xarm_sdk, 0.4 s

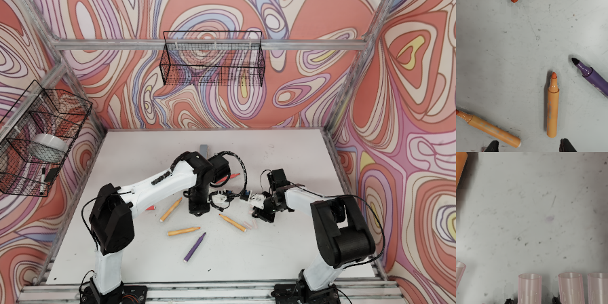R 283 -164 15, 15 47 -87, 95 -30 0, 27. L 255 47 112, 0 14 -99, -99 -13 -2, 39. Camera -120 -54 878, 63 -1 -77, -1 -100 0
right.set_servo_cartesian([283.2, -164.0, 15.0, -180.0, -29.5, 72.7])
right.set_gripper_position(250)
left.set_servo_cartesian([255.5, 47.5, 112.1, -178.8, 7.7, -82.2])
left.set_gripper_position(366)

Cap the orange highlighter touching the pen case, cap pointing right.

right.set_servo_cartesian([283.1, -164.0, 14.9, -179.9, -29.5, 72.7])
right.set_gripper_position(241)
left.set_servo_cartesian([246.3, -5.2, 120.7, -180.3, 0.2, -116.8])
left.set_gripper_position(398)
